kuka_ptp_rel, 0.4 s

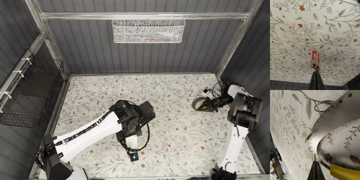R joints -23 139 107 -75 -43 -31, 414 -352 25, 5 72 -70, 5 -70 -71, 2. L joints -58 89 89 -86 -10 110, 173 89 203, 16 4 -99, -22 98 1, 2. Camera -121 56 884, 63 0 -77, -2 -100 -1

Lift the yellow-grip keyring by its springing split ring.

R: PTP_REL {A1 0.43, A2 -4.56, A3 -3.34, A4 2.27, A5 0.09, A6 -0.58}
R: GRIP(0.0)
L: GRIP(0.0)
